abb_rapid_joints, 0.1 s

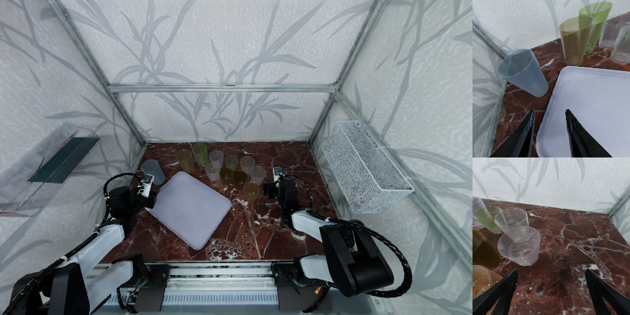R joints 12 81 23 32 8 -2, 370 -251 110, 90 6 -44, 10 -99 8, 95. L joints 12 63 19 15 13 24, 325 330 119, 87 -6 -50, -20 -95 -24, 43. Camera -48 -59 799, 64 0 -77, 0 -100 0
T_ROB_R: MoveAbsJ [12.1,81.1,22.7,32.4,7.8,-1.8], vmax, fine, tool0;
T_ROB_R: g_MoveTo 95.0;
T_ROB_L: MoveAbsJ [11.7,62.9,18.6,14.7,12.6,23.7], vmax, fine, tool0;
T_ROB_L: g_MoveTo 42.7;

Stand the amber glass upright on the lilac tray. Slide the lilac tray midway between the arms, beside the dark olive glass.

T_ROB_R: MoveAbsJ [14.2,79.7,28.6,22.6,9.1,-0.5], vmax, fine, tool0;
T_ROB_L: MoveAbsJ [14.3,58.4,21.7,-1.9,23.3,39.7], vmax, fine, tool0;
T_ROB_L: g_MoveTo 41.5;
